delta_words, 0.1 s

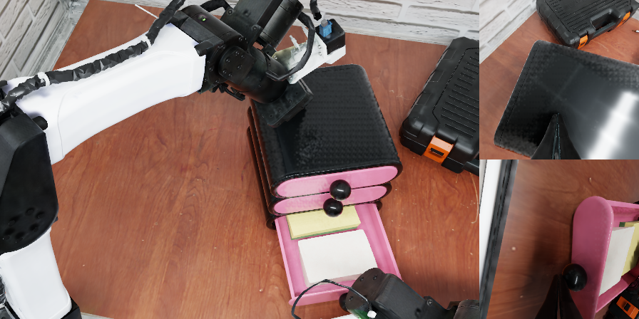R 182 730 189, -22 89 40, -14 -44 89, 0. L 93 566 459, 56 79 27, 44 0 -90, 0. Camera 766, 1 84 54, 100 -1 0

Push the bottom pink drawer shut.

R left 11 up 2 away 45 tipaway 8 ccw 1 tipleft 2 L left 2 down 11 near 2 tipnear 1 tipleft 2
